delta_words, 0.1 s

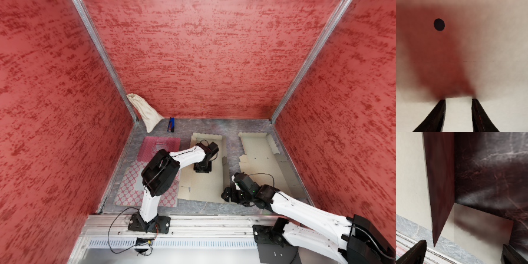R 176 762 173, -42 90 14, 90 43 -7, 83. L 35 784 327, 3 100 1, 100 -2 -9, 30. Camera 800, 1 77 63, 100 -1 0

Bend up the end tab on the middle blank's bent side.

R left 29 up 34 away 4 tipleft 3 open 1 L left 3 down 14 near 8 tipnear 1 tipleft 2 close 1
